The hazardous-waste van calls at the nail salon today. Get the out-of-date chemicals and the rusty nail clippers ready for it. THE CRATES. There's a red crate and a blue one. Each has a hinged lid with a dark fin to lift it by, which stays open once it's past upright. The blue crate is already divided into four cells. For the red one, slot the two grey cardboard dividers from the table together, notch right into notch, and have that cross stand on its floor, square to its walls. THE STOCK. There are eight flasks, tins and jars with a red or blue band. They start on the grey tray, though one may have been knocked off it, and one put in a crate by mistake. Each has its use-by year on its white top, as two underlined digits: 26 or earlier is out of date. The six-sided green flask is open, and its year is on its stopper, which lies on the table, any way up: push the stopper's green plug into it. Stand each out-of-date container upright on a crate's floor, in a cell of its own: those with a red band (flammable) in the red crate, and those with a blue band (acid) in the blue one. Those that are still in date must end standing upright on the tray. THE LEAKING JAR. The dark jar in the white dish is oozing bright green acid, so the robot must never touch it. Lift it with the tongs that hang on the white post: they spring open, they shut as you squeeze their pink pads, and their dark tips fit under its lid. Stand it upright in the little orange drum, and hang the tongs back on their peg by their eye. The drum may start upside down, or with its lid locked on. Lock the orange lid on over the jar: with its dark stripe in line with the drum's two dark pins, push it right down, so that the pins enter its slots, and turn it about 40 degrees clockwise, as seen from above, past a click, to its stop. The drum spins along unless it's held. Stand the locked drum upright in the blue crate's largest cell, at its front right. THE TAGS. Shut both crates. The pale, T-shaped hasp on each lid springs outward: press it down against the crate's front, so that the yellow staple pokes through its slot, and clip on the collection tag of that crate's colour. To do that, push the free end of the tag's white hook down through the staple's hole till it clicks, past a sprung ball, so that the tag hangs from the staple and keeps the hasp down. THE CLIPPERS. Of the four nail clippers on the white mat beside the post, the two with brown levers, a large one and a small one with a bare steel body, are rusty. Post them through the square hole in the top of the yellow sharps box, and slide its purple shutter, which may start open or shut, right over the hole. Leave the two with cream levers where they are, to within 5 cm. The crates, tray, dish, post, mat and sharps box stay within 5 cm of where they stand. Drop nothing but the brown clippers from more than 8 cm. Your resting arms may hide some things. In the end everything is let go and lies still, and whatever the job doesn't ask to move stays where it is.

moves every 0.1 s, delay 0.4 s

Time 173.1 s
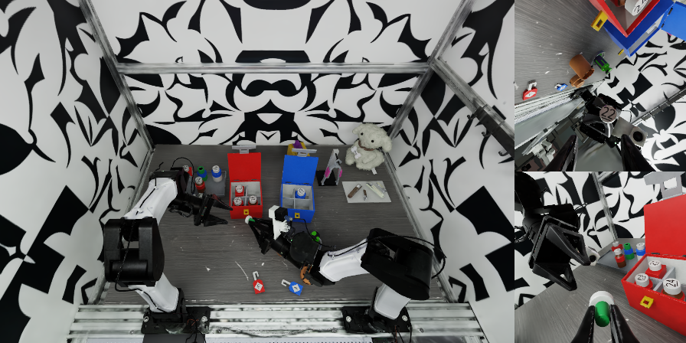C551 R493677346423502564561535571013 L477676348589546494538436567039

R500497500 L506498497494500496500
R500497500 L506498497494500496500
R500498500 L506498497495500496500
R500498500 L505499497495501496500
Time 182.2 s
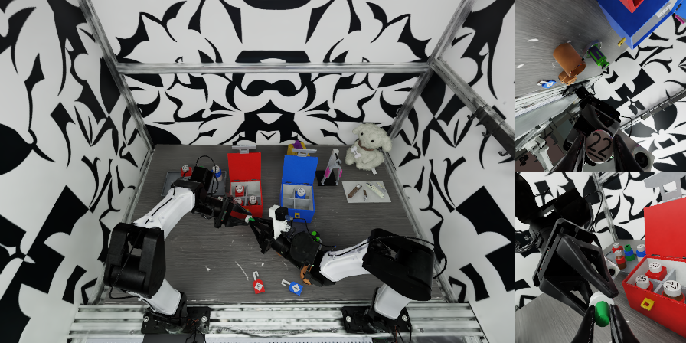C551 R493676346424501564561535571013 L493677346590543489538437568025

hold
hold
R511500490
R523501481
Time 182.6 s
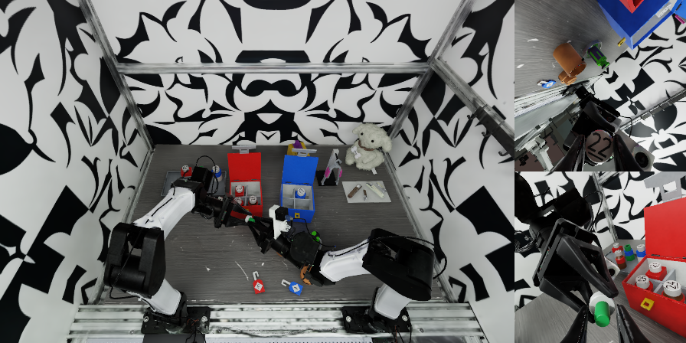C551 R493676346424501564561535571025 L493677346590543489538437568025

R534502472
R526500478 L493496510506500505500
R514499490 L486493520512499510500
R506501499 L480488530518499514500
R505505500 L477488534520499516500
R504505500 L473492535519499517500
R504506500 L472497535518499518500
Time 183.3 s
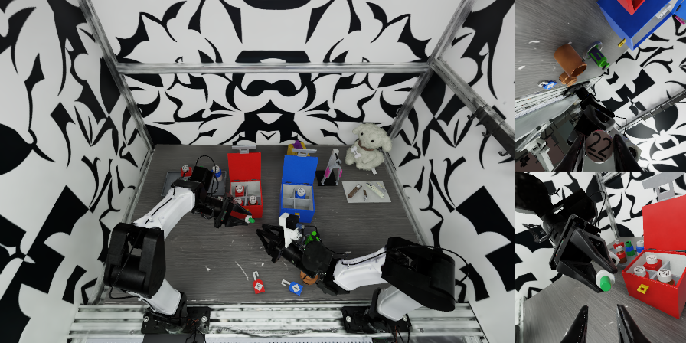C551 R500675339422501563559535573025 L492677346589545490539437567025

R504505500 L470502537517499519500
R503505499 L468503540517499520500
R501504499 L475505530512500515500
R500502499 L474507531512500515500
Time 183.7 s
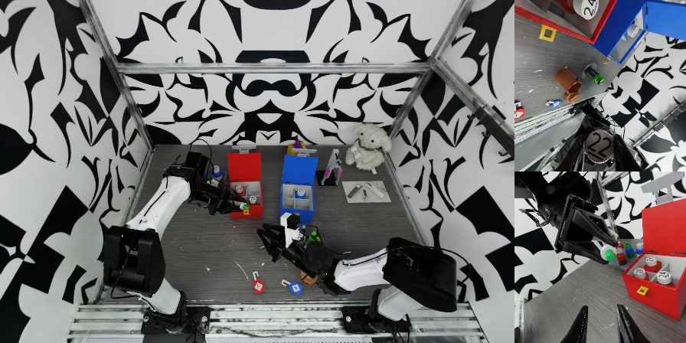C551 R501675339423500563559535572025 L487671356582557502548430553025

L472508533512500516500
R500502500 L473507533511499514500
R499502500 L471506537513499515500
L469507539513499516500
